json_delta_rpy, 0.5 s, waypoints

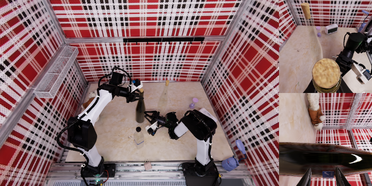R 320 8 125, 45 89 -4, 3 3 100, 43. L 358 42 290, 8 -89 -44, -100 -9 1, 30. Camera -120 49 898, 64 0 -77, 0 -100 -1

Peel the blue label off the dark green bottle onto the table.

{"right": {"position": {"x": 1.2, "y": -1.6, "z": 7.2}, "rotation": {"roll": 0.9, "pitch": -1.2, "yaw": -0.3}}, "left": {"position": {"x": -0.5, "y": -1.2, "z": 0.0}, "rotation": {"roll": 0.0, "pitch": -0.1, "yaw": -0.2}, "grip": 0.00}}
